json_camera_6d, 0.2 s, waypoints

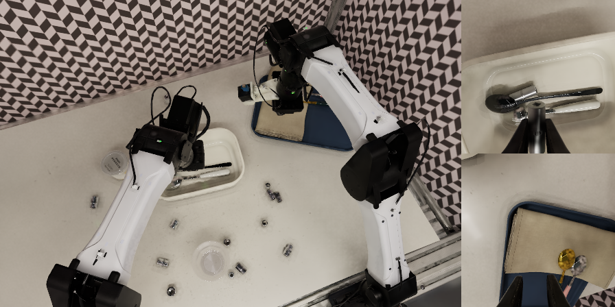R 128 -121 766, -4 31 95, -4 -95 31, 23. L -113 14 727, -4 11 99, 100 -5 4, 16. Camera 766, 1 -40 -92
{"right": {"position": [0.128, -0.121, 0.766], "rotation": [-0.998, 0.021, -0.054, -0.037, -0.951, 0.307], "gripper": 0.023}, "left": {"position": [-0.113, 0.014, 0.727], "rotation": [-0.057, -0.993, 0.105, 0.998, -0.053, 0.044], "gripper": 0.016}}

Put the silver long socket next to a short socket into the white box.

{"right": {"position": [0.165, -0.142, 0.763], "rotation": [-0.997, 0.033, -0.075, -0.053, -0.956, 0.288], "gripper": 0.023}, "left": {"position": [-0.104, 0.010, 0.751], "rotation": [-0.065, -0.995, 0.081, 0.997, -0.062, 0.045], "gripper": 0.000}}
